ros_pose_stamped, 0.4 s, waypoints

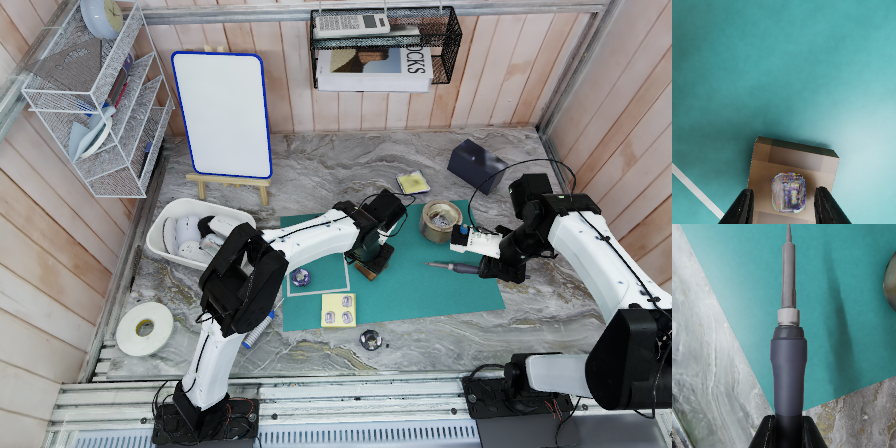R 225 -271 122, 11 26 -96, 93 -38 0, 15. L 315 -52 37, 23 -18 -95, -64 -77 -1, 37. Camera -141 43 871, 56 -2 -83, -7 -100 -2
right_pose: {position: {x: 0.2246, y: -0.2705, z: 0.1218}, orientation: {x: -0.821, y: -0.553, z: -0.118, w: 0.077}}
right_gripper: {position: 0.0147}
left_pose: {position: {x: 0.3151, y: -0.0516, z: 0.0371}, orientation: {x: 0.929, y: -0.338, z: 0.143, w: 0.047}}
left_gripper: {position: 0.0367}

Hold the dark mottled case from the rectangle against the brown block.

right_pose: {position: {x: 0.2245, y: -0.2703, z: 0.1218}, orientation: {x: -0.821, y: -0.553, z: -0.118, w: 0.077}}
right_gripper: {position: 0.0002}
left_pose: {position: {x: 0.3118, y: -0.0515, z: 0.0305}, orientation: {x: 0.927, y: -0.344, z: 0.139, w: 0.055}}
left_gripper: {position: 0.0364}
